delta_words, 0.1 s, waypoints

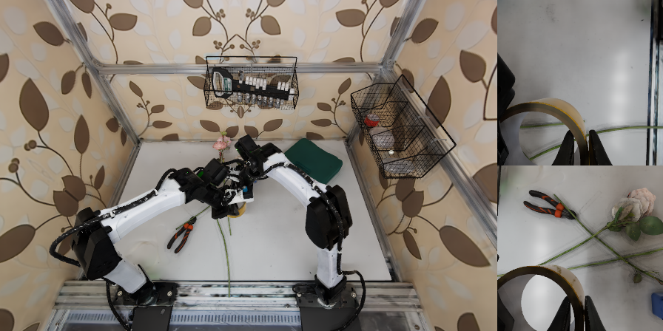R -71 712 446, -55 83 -3, 5 7 100, 12. L -58 715 368, 51 86 3, 8 -1 -100, 12. Camera 899, -1 78 62, 100 2 0

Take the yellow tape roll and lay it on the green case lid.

R tipaway 0 close 12 L tipaway 0 close 12
